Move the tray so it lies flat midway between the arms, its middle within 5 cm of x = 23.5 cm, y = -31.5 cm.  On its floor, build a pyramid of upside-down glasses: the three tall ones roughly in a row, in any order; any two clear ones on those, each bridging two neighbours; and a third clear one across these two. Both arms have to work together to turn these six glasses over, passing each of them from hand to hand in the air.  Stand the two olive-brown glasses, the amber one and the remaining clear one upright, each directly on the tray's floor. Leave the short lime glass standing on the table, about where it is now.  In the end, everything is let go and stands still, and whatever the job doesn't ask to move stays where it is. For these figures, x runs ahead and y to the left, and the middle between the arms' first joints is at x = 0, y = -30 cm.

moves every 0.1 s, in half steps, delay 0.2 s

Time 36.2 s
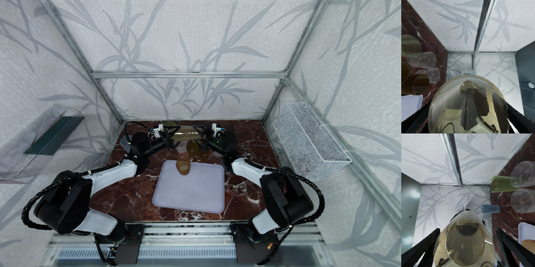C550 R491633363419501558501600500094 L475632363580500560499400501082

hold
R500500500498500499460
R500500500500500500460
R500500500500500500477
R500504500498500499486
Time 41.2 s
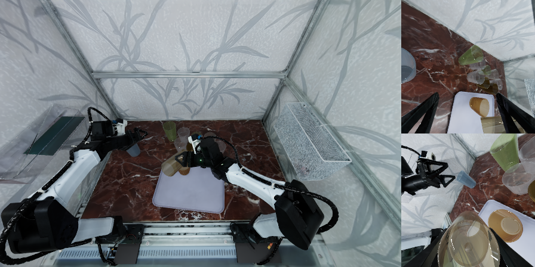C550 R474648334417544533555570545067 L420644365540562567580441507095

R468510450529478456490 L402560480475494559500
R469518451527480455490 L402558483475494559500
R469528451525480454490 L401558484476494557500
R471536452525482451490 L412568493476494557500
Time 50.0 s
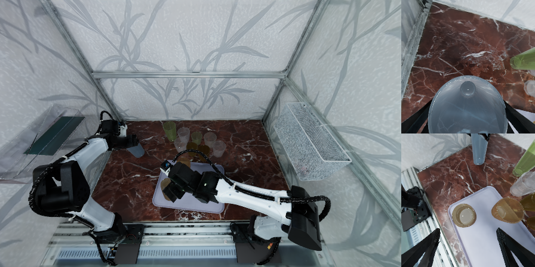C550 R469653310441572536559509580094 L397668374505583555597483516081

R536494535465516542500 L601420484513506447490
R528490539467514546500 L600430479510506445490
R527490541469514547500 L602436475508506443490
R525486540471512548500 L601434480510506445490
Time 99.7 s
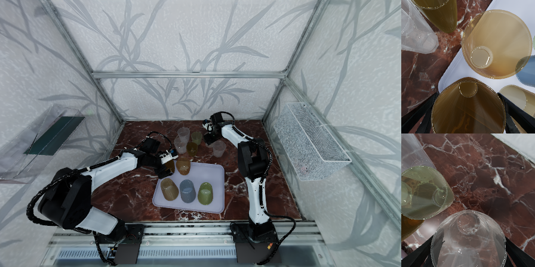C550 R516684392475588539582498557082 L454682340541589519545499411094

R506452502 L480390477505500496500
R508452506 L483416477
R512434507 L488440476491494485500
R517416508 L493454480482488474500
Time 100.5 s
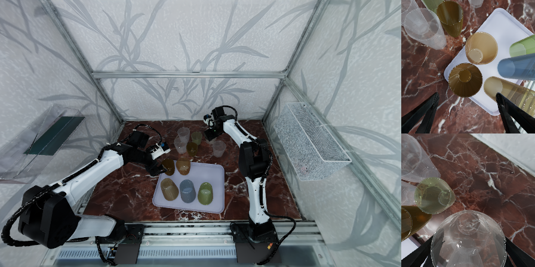C550 R517673393475589537583500556082 L449664337549585519555487417094

R502402468503494500490 L534432508482476445500
R493414454501494498490 L536434515482476445500
R476434439501494498490 L538434522484476445500
R463432431506494499490 L537438524484476445500
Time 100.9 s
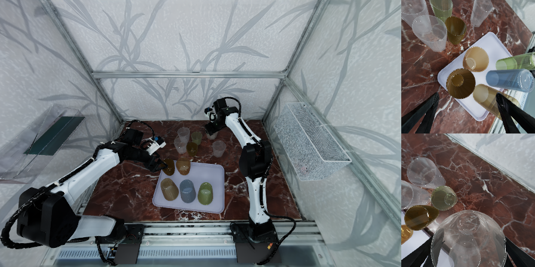C550 R518662392475590536583500556082 L452659338563575518562465430094

R453436423510494500490 L536442525484476445500
R456444426512498501490 L534448524483476444500
R466454433514500501490 L531446522482476445500
R474458442516502502490 L528440522483476444500
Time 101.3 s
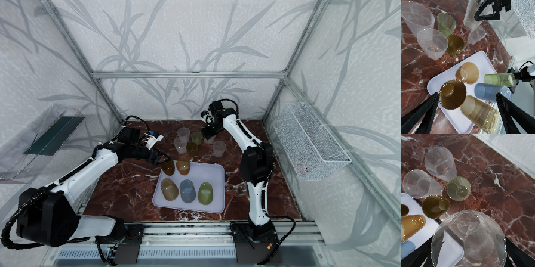C550 R510660379474591531579502561082 L456654342576562522562444444094

R477458442518502503490 L523430523486476443500
R478456443518504503490 L520424520487476445500
R480456441520502503490 L515418517490476444500
R481458440520502503490 L512414514492476445500
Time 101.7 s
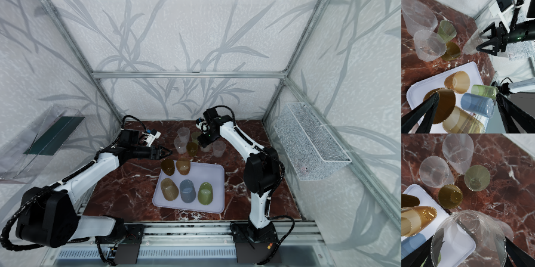C550 R506662369474592529579503561082 L458651345583549527556427461094

R484462439518502503490 L507414510492476445500
R485464441518504503490 L504412511490474447500
R485468441516504505490 L499410507490474447500
R486474439516504505490 L497408508492474448500
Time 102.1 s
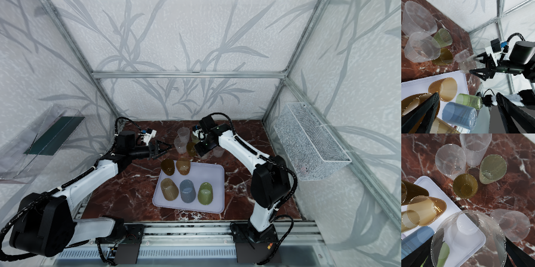C550 R502661356474592530578502563082 L460645348587533536542412478094

R493470464516504505490 L496424505499482462500
R494474472516504505490 L495428506501482466500
R494476478516504505490 L495434504502482468500
R496482472515504504490 L493438499502482468500
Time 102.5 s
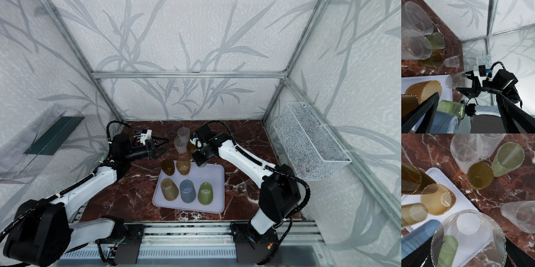C550 R499662345473591530577502564082 L459638349587518546523403493094

R496478479515502504490 L495444496506488476500
R496480492516504505490 L497446498507488478500
R500484503516504505490 L498450496507490481500
R502488504516504505490 L498454493509490482500
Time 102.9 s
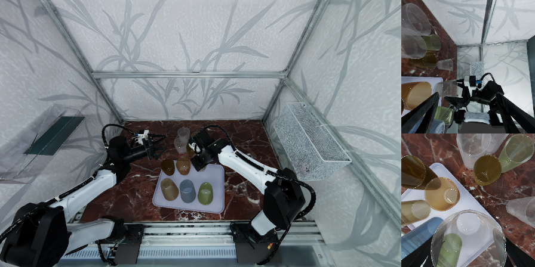C550 R498665340473591530577502564082 L458634350585511552512401501094

R501488506515502504490 L498456493509492485500
R501484506516502505490 L496456495509492485500
R499482507515502507490 L498456493511492486500
R499484504515502507490 L498456493511492486500
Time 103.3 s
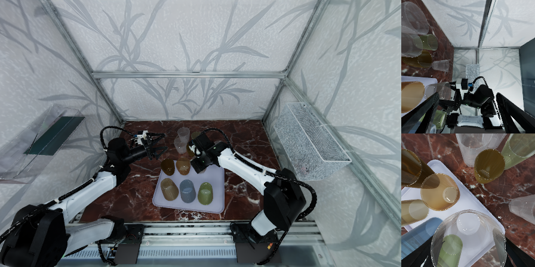C550 R498668339474592531578501563082 L458632350583507555506400504094

R498480506514502505490 L499460492511494489500
R498474506516502505490 L499462492513496493500
R498470509516502505490 L499466492514498495500
R501470508515502504490 L500468490515500497500
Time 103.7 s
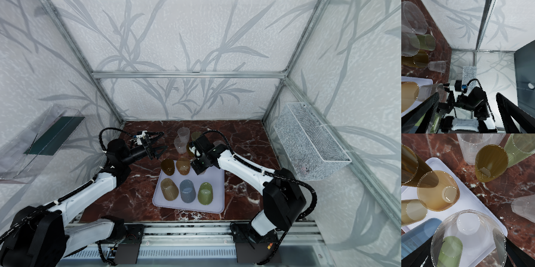C550 R498670338473591531578501563082 L458631350581505558501400507094

R503468510514502505490 L500470490515500497500
R503468510514502505490 L500470490515500497500
R502472507512500504490 L499472492514500498500
R502484507509500502490 L499482494510500497500
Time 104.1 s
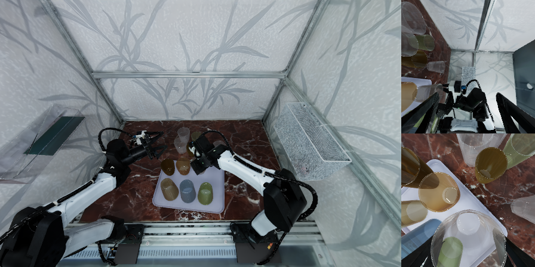C550 R498669338473590533578501563082 L458629350581503559500400505094

R502496504 L500492497
R502504501
R500504500
hold
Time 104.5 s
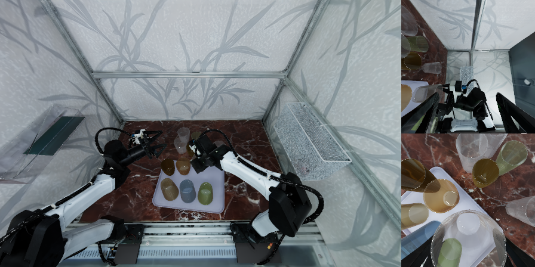C550 R498666339471588537579499562082 L457626349581499559499400500094

hold
R495524506
R491546511
R493564509
R497572508
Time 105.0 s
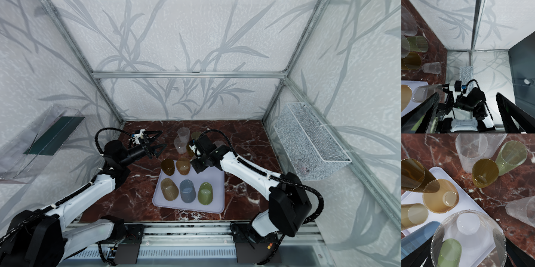C550 R498667340471588538579499562082 L457626349581499559498400500094

R498562506
R497548508
R493536509
R495532509
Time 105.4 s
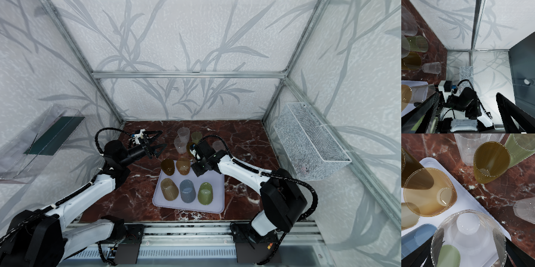C550 R498677339472589537578499562082 L457626349581499559498400500094

R497532508
R499528504
R500528500
R504528495
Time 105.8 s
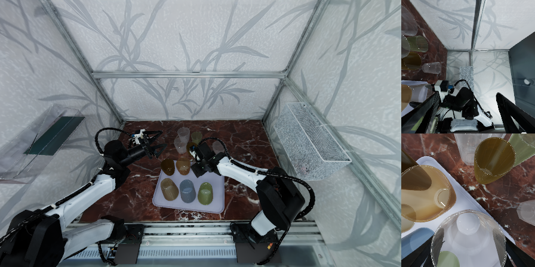C550 R498680340471588538578499562082 L457626349581499559498400500094

R506528492
R505524494
R501516498
R499510502
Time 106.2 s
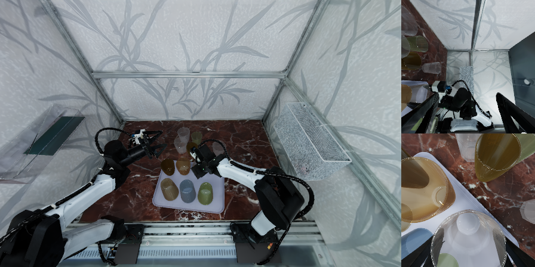C550 R499683339471588538578499562082 L457626349581499559498400500094

R500510503
R502510501
R503510500
R501510498
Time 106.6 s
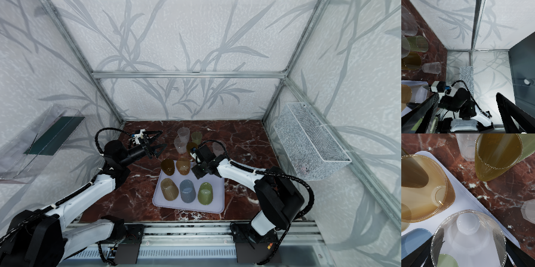C550 R498682339471588538578499562082 L457626349581499559498400500094

R501510498
R501508498
R501504498
R500504497
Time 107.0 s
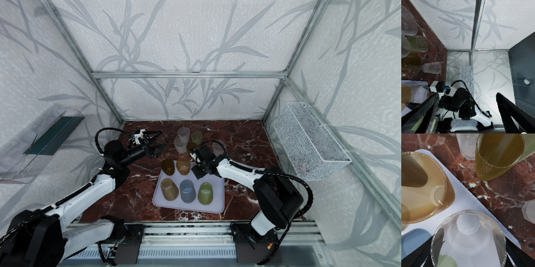C550 R498683339471588538578499562082 L457626349581499559498400500094

R500504497
R500504497
R501504498
R501504498
hold
R501504498
R501504498
hold
R501504498498500499514
R501504498498500499514
R501502498498500499510
R500492500
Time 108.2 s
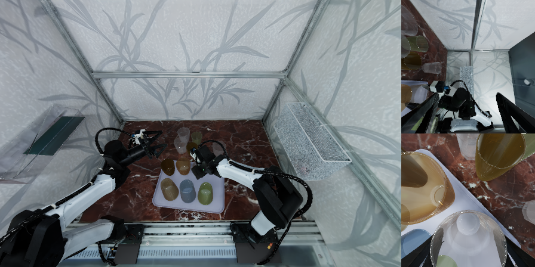C550 R498685339472589537578499563094 L457626349581499559498400500094

R500490500
R500490500
R500490500
R500490500
R504476495
R507462491
R521430489503504502500
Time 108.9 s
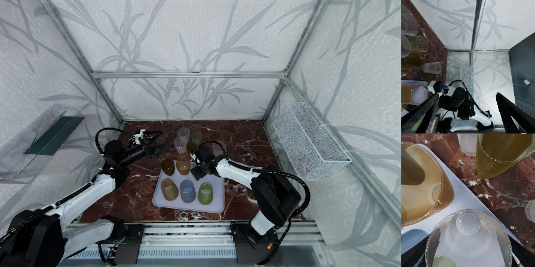C550 R499685339472589536578499563094 L457626349581499559499400500094

R531406489503508502500
R545414514505516504500
R555430543506522505500
R560458554506524502500
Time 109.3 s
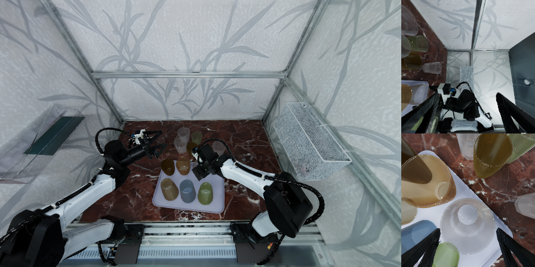C550 R502675337472588538579499562094 L457626349581499559499400500094

R561478555504524501500
R560476556506522502500
R559474561509522505500
R561474565511522506500
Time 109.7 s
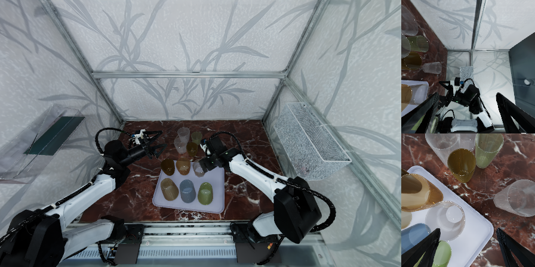C550 R512670344476587543586499551094 L457626349581499559499400500094

R558480562511520506500
R548480562514518505500
R531480554514512505500
R518488552514508505500
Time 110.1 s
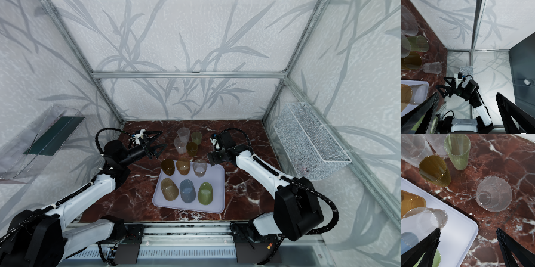C550 R524668351482586548592498539094 L457626349581499559499400500094

R512494553512508504500
R511500551509508505500
R509500547509506505500
R506494545511506506500
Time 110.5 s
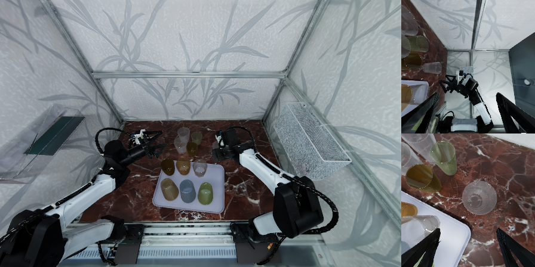C550 R529669356484585551595498532094 L457626349581499559499400500094

R504492544511506506500
R504492541511506506500
R504496541509506505500
R505494539509506505500
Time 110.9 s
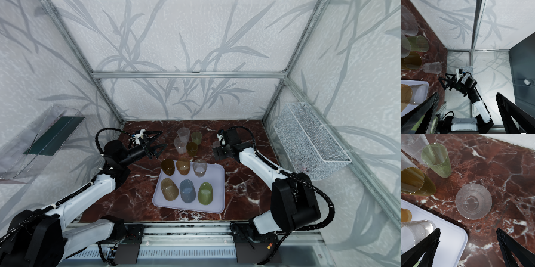C550 R531670359485584553595498530094 L457626349581499559499400500094

R500494536509504505500
R498490532509504505500
R496488528509502505500
R498490526508502503500
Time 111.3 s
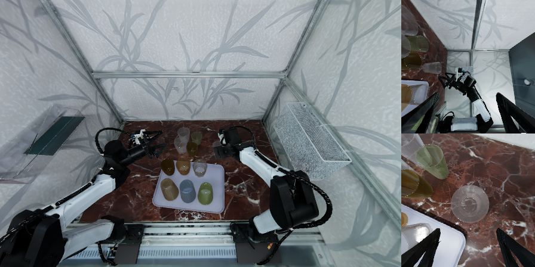C550 R532670361486583554596498528094 L457626349581499559499400500094

R496490525506502505500
R496490525506502505500
R497492520505502504500
R496494515
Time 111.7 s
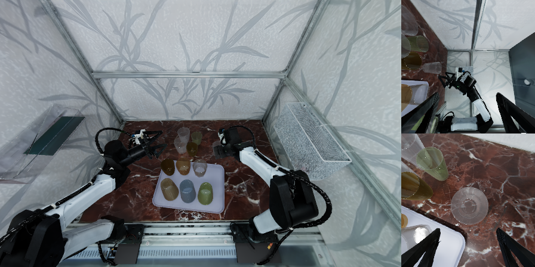C550 R532670362486583555596498528094 L457626349581499559499400500094

R497496508
hold
hold
hold
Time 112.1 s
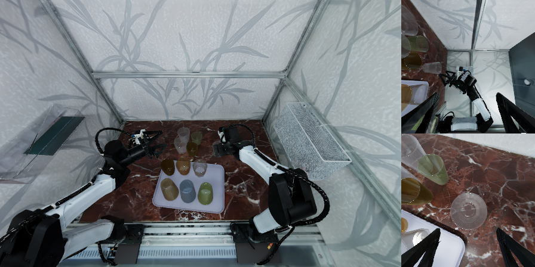C550 R531669364485581557596498528094 L457626349581499559499400500094

hold
R495512519
R489524540
R488540549
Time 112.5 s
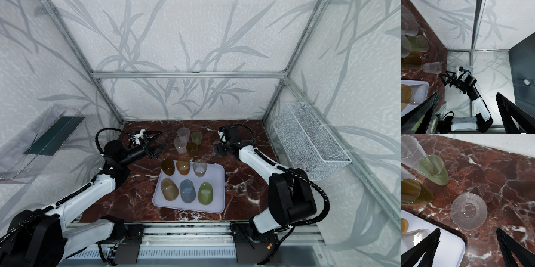C550 R531669365485581556596499528094 L457626349581499559499400500094

R488544541
R491536531
R492524527
R493514525507500501500
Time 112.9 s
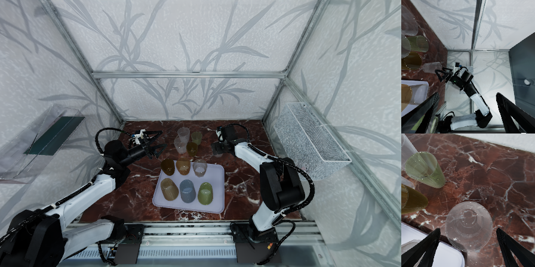C550 R530677371486583554596499527094 L457626349581499559499400500094

R494512521
R495512516
R496510512
R498512506
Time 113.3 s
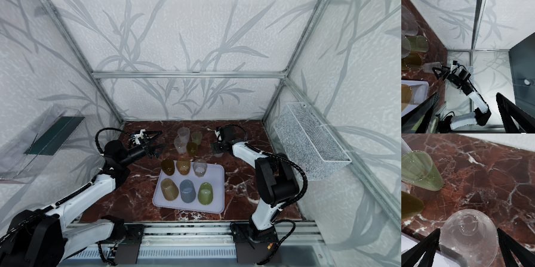C550 R529680374485582556596499527094 L457626349581499559499400500094

R499512504
R500516500
R500518497
R502518494
